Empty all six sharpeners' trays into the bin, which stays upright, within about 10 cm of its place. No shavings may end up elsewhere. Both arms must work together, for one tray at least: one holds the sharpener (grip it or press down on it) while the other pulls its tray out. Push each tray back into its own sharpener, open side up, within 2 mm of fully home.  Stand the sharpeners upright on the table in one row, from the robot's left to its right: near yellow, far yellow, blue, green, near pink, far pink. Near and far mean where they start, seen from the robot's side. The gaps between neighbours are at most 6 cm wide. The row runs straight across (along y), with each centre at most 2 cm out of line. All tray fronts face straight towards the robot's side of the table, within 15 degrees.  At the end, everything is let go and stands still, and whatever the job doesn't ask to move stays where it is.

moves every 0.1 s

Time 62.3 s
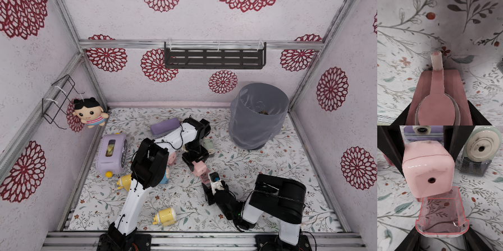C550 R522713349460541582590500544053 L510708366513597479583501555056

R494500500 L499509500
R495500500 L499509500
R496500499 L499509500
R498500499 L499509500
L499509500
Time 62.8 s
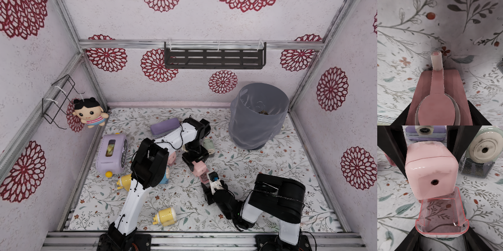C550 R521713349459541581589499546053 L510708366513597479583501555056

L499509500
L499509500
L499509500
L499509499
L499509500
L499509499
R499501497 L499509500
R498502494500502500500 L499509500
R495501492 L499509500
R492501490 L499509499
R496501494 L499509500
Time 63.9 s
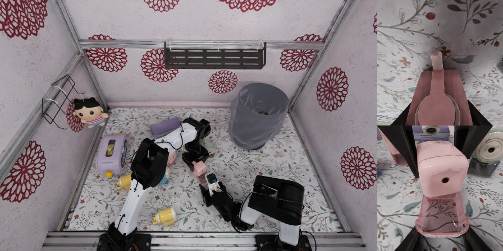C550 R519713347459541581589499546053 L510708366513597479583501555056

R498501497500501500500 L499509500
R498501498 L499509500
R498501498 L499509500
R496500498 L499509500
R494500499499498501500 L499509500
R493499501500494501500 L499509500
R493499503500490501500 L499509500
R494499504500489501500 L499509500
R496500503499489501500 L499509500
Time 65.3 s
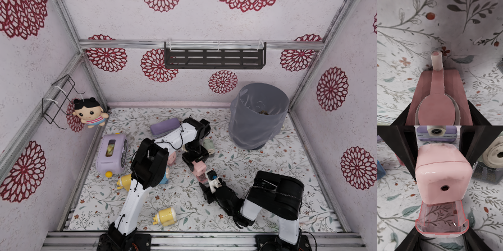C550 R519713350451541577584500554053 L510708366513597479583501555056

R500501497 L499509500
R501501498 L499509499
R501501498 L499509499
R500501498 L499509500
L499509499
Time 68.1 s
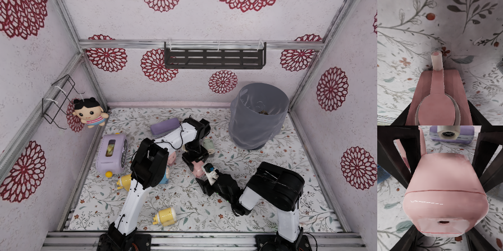C550 R515714358439543566573500568067 L510708366513597479583501555056

R501498503500501500513 L500509499
R501496503 L500509499
R501495504 L499509500
R501495503 L499509500
R502493501 L499509500
R504492498 L500509499
R504491497 L500509499
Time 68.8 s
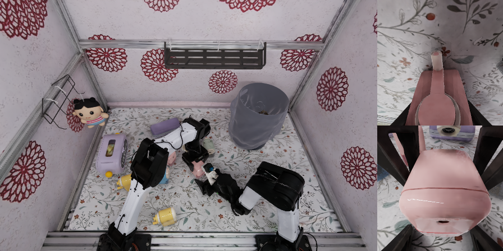C550 R515714358439544566573501568073 L510708366513597479583501555056

R506491495 L499509499
R507493493 L499509500
R507495492 L499509500
R506496494 L499509499
R504496496 L499509499
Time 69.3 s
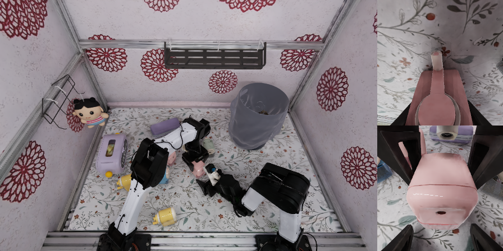C550 R517713356439543566573501568073 L510708366513597479583501555056

R503496497 L500509499
R502497497 L499509499
R503497498 L499509499
R503497498 L499509500
R503498499 L499509499
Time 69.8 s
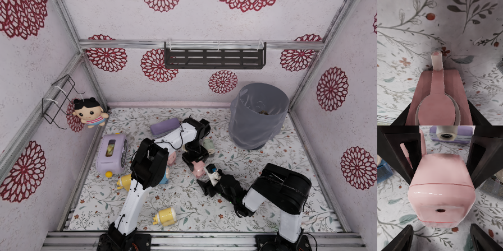C550 R517712356439543566573501568073 L510708366513597479583501555056

R501498499 L499509499
L499509499
L499509499
L499509499
L499509499
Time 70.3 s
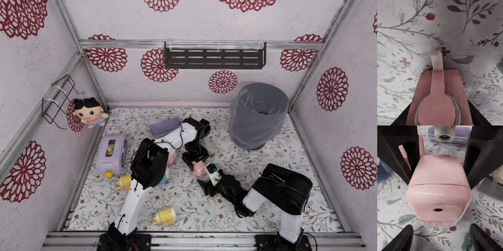C550 R518712356439543567574500567073 L510708366513597479583501555056

L499509499
R508499491499501499500 L498499497497500501490
R517497483498501498500 L497488494495500501490
R529492483496504497500 L498481495495501500490
R536489489495507496500 L498475494494501499490
R535491494495508495500 L499472495495501497490
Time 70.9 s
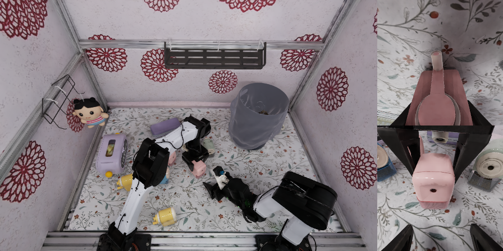C550 R525706350441543568576500565073 L509707365511596476584504555056

R539495495493508494500 L502472493495503496490
R542499495491509492500 L505475491495505495490
R546498494490510492500 L508478488495506494490
R534503493491507492500 L507482489495505494490
R535506492490507492500 L512484482496507494490
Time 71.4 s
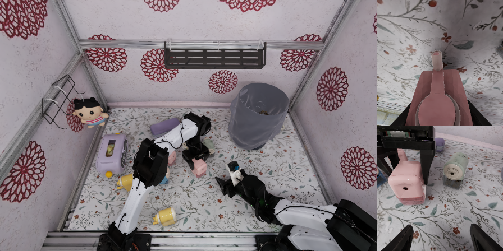C550 R538696350449545574582501557073 L510703364512595472586504551056

R537507491489507491500 L518484477497509494490
R542497493491508493500 L523485471498511494490
R531498493492506495500 L520485473498510495490
R528496493491504495500 L520484471498510494490
R527491494492504495500 L520482472499510493490
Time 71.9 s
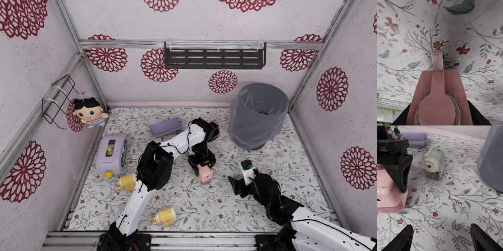C550 R552692348460551577589500546073 L516704355510594468592504540056

R532482495493505497500 L522481468499512493490
R523483495495503498500 L520478474500510493490
R523485494494502497500 L523475473501510492490
R524486494494502497500 L522475472501510492490
R529478495495503498500 L523475469501511492490
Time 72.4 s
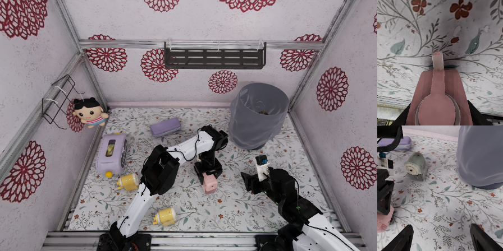C550 R565682348469552580594501535073 L523706345505593464596505527056

R522480496497502498500 L520474474502510492490
R519479496497501499500 L523473470502511491490
R521480496496501499500 L524473467502512491490
R522477497498502499500 L524473468502512491490
R519476498499501499500 L526474464502514492490
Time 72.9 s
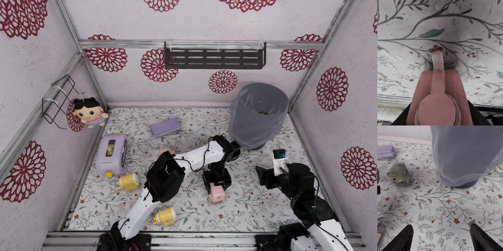C550 R578673349479552583597501524073 L530706332501594465599503512056

R511482497499499499500 L525474466502513492490
R506487498499498500500 L522474473502511492490
R505488499500498500500 L521477479504509492490
R504488500500498500500 L519480483504508494490
R503487501501499500500 L516482486505507494490
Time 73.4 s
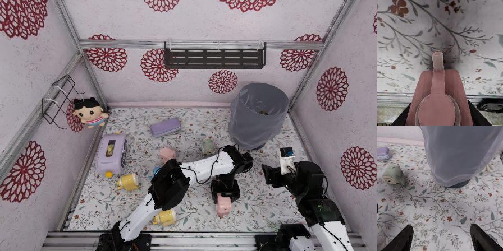C550 R582670348482553583598500521073 L537705322498594466600501498056

R500489501 L515485490505506495490
R497492501 L512490493505505497490
R497493501500497500500 L510491496505504497490
R497493501 L509492497505503497490
R497493501500497500500 L508495498504502498490
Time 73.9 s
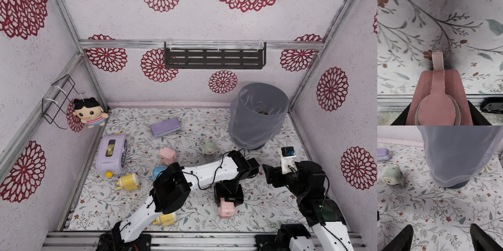C550 R582669348482553583598500521073 L539705319497596471600501492056

R497493501 L507497497504502499490
R498494501 L505499497503502500490
R498498501 L505498497
L504495498
L504493499
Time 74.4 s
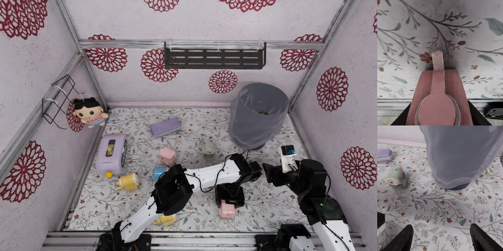C550 R582667348480553583597500523073 L540707318495596474599503490056

L504491499
L504491498
L504491498
L504491498
L504491499
L503492499
L500494499
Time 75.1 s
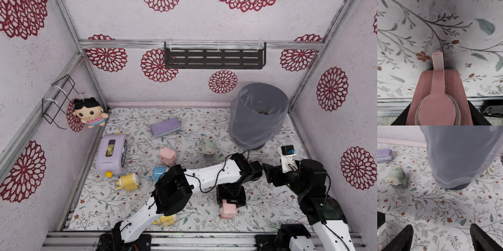C550 R582667348480553582597500523073 L541706319496597475600501490056

L498497498
L498497499
L499497499
L499497500
L500498500
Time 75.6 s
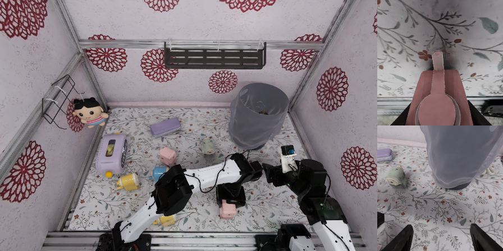C550 R582667348480553582597500523073 L541706318495597475599502490056

L500498500
L501498500
L501498500
L501498500
L501498500
L501498500
hold
L501501500
L502503500
L501506500
L501508500
L501510500
L500510500
L500509500
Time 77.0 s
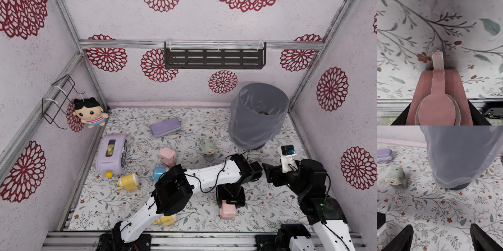C550 R582667348480553582597500523073 L541707318496597475600502490056

L500509500
L500507500500500500518
L500505500500500499518
L500505500500500500513
L500505500
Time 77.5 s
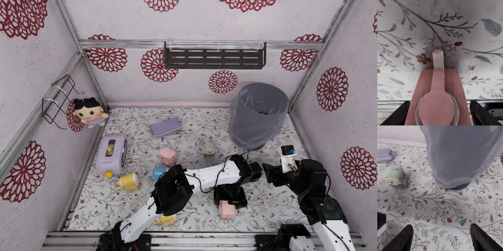C550 R582667348480553582597500523074 L541708318496597475600502490073

L500506500
L500506500
L498496499500500500500
L497486499
L498476499501500498500
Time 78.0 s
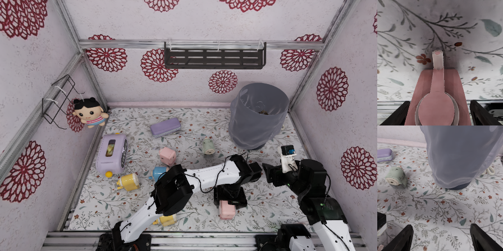C550 R582667348480553582597500523074 L541707318496597475600501490073

L498468499
L499462501502499496500
L498461502502499496500
L490465507501496497513
L485469513501493498513
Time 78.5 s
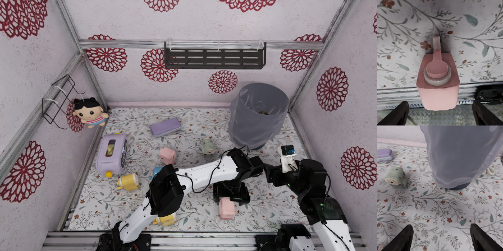C550 R582667348480553582597500523074 L541695318502597477599496491082

L476477522501489500507
L468483531501485502500
L466491530501485504500
R494498502501498501500 L465494529501484504500
R488496504502495501500 L465495529501485504500
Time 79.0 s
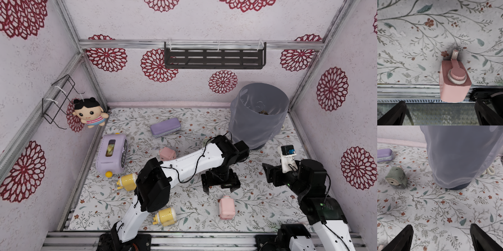C550 R581667348479553582597500524074 L530689328506597478600496508085

R483494506503493501500 L463494532502484504500
R486494505503495501500 L473494527503488503500
R482493506503493502500 L472496527503488503500
R477493507503491503500 L470497527502487504500
R471494509503488503500 L464497532502485504500
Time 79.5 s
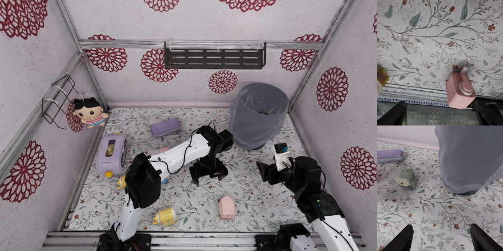C550 R575666350471551581594500534074 L519687339508598481597497525085

R477495506503491503500 L470497528502487504500
R475496506503489503500 L469497526502488504500
R471497506504487504500 L468498525502487504500
R464501507503483504500 L463498529502485504500
R471502505503486503500 L468498525502488504500
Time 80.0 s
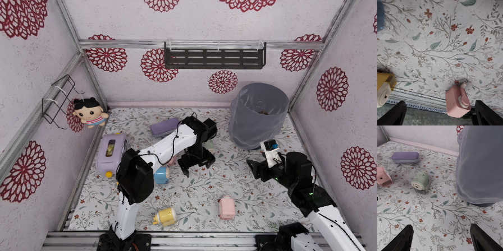C550 R565666354458549577588502547074 L508686350509598484591498542085

R472506504503486503500 L469499526502488504500
R471510503503485503500 L469501525501488504500
R467517503503482502500 L464501529501485505500
R474516501502485501500 L468501525501487505500
R475516500503484502500 L468502525501487505500
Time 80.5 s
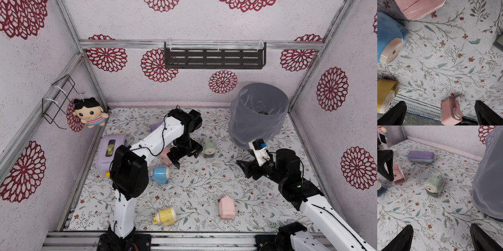C550 R556670357446547570580503560074 L497685360510599487583499556085

R474516500504483503500 L468503526501487504500
R470520501504481503500 L464504531501485504500
R475516499504484502500 L470504527501488504500
R476519498504483503500 L471505528501488505500
R475521497506482503500 L470507529501488505500
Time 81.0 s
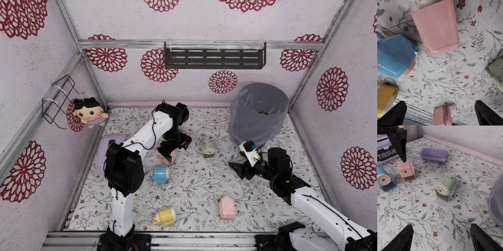C550 R548678359434545560569503573074 L486684369511599491573498568085

R473527498505480503500 L467510532500486505500
R472532497505478503500 L463512532499485506500
R471530496507476504500 L466512529499486505500
R473525495508477505500 L473511523498489505500
R473525494509477505500 L478510518498492504500
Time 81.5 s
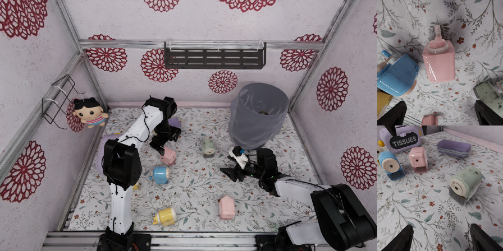C550 R539693362422543544551504586074 L475685379510599494561498580085

R474522493509478505500 L483510515498494504500
R475520493508479505500 L485510511498495504500
R481509493507484505500 L487510508497496504500
R484503496507487505500 L489510507497497504500
R487503495505489504500 L491509506497498504500
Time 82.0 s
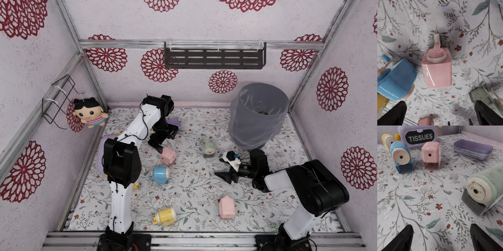C550 R533702363414538533536501593074 L473686381510599495557498582085

R488509494502489502500 L491510504497498504500
R490511492501490501500 L491509504497498504500
R491510491500491501500 L491509504497498504500
R493509490499493501500 L493508503498499503500
R494509490498494501500 L495505501
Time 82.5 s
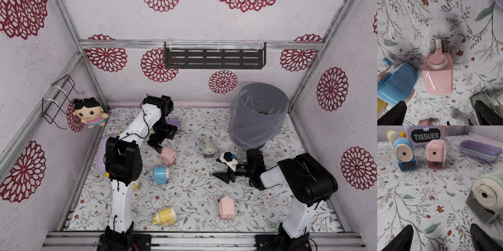C550 R531705363411537528530500596074 L471688383508599493556501583085

R494509491498494501500 L497501500
R494511492498494501500
R495510491497494501500
R496507490498495501500
R496504490498496501500
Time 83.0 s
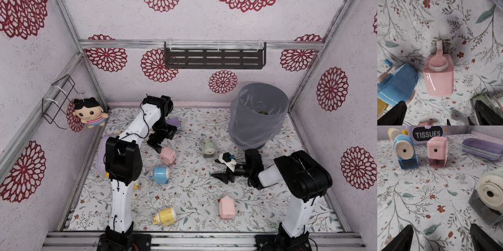C550 R530707364411537526527500596074 L471688383507600493556502583085

R497504490498496501500
R497505490497496500500
R498505490497496500500
R498505491497497500500
R499505493497498500500
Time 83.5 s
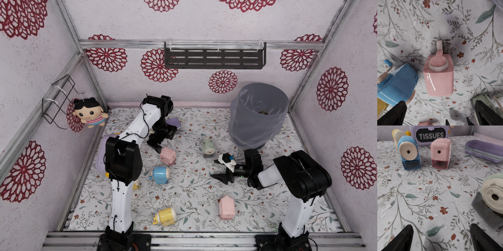C550 R529707363410536523525500597074 L471688383507600493556502583085

R500505494
R501504496
R501503497
R501503498
R501502498
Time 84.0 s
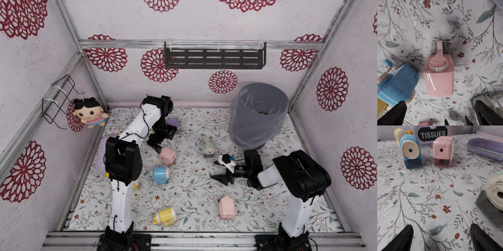C550 R529708362410537522524502597074 L471688383507600493556502583085

R501501499
hold
hold
hold
L502508501501497499500
L503517503502494499500
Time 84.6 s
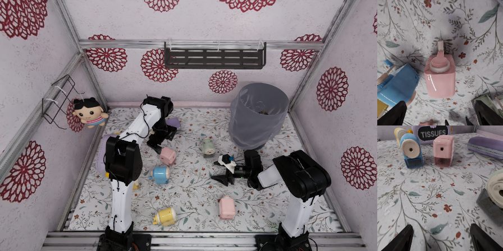C550 R529708361410537521524502597074 L470690382506599491556504583085

L504525503503494499500
L505524506505494498500
L506520509507496498500
L506515510508497497500
L506509511508498497500
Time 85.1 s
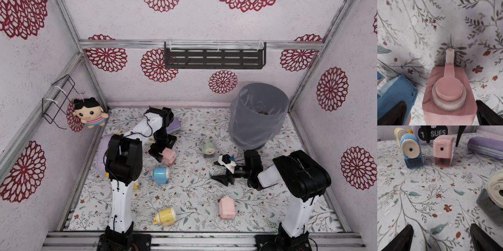C550 R529708361410537521524502597074 L470704380506599488553507585085

L506505510507498497500
L506502509507498498500
L505501508506498498500
L505500506505498498500
L505499506504498498500
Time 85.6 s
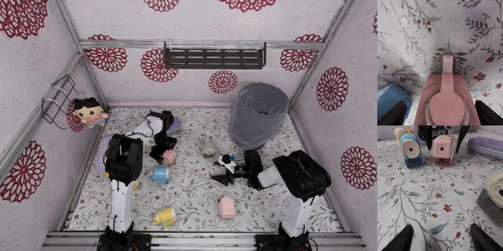C550 R529708361410537521524502597074 L470709380506599491553505585085

L504499504503498499500
L504501503503499499500
L503501502
L503499502
L504496504503499499500
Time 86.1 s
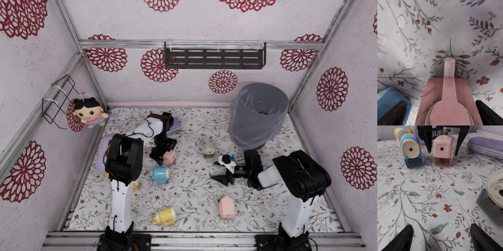C550 R529708361410537521524502597074 L470711380506599491553505585085

L504495504503499499500
L504494504503499499500
L504494504503499499491
L504495503502499499491
L503494503502499499482
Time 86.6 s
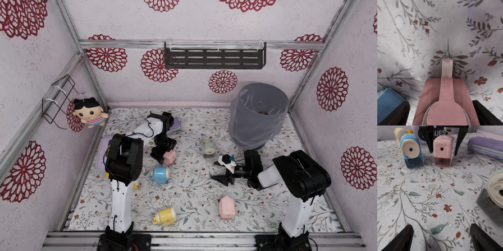C550 R529708361410537521524502597074 L470711381507599492552504585074

L502495502502499499482
L502495502502499499482
L502496501501500499482
L501499499499500500482
L500500499499500500482
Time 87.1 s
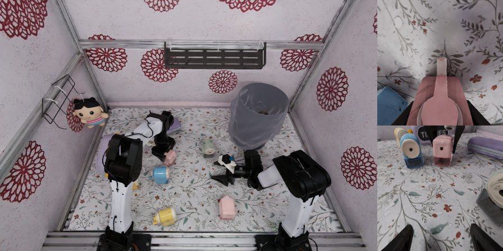C550 R529708361410537521524502597074 L470709382507600494551501586056

L500500499499500500491
L500500499499500500491
L500500499499500500491
hold
hold
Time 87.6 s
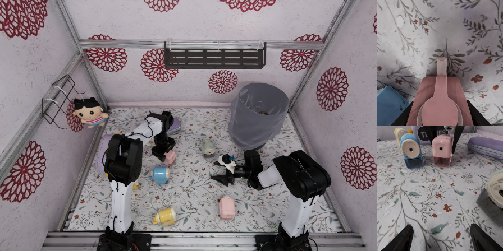C550 R529708361410537521524502597074 L470709381507600493551502586056

hold
hold
hold
hold
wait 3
L500493498
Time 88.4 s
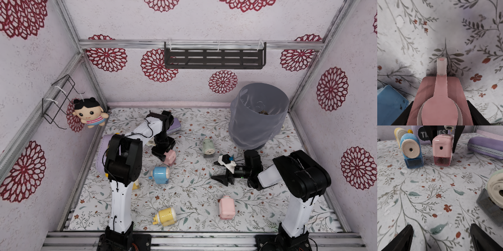C550 R529708361410537521524502597074 L470709381507600493551502586056

L499486496498500501490
L500477497498498500490
L501471498499497500490
L515477493500493500490
L528484486499490500490
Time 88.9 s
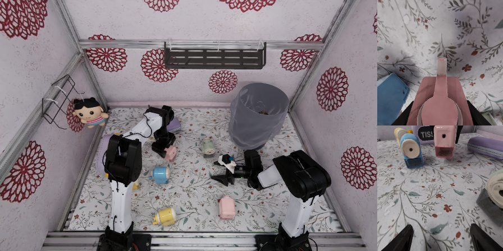C550 R529708361410537521524502597074 L472702382508600494548502588056

L539491481499489500490
L544491481500489500490
L540491484501489500490
L539491486502488500490
L539492487502488499490
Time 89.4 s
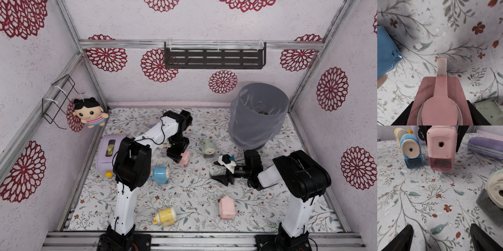C550 R529708361410537521524502597074 L489701374507599493539504592056

L532493489502490499490
L530497491502491499490
L530501493502491499490
L527507495502493499490
L524512497502494499490
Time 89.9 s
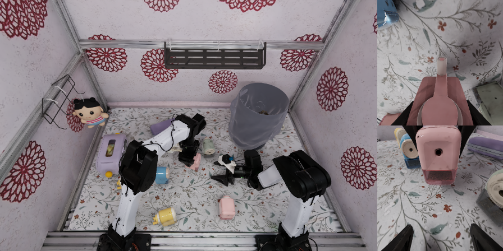C550 R529708361410537521524502597074 L501699369509600495532501595056

R494503503 L515520500501495500490
R488507506501501500500 L508525501500496501490
R480511507 L503526500499498502490
R477515508 L500524498498499502490
R483513507 L500519497
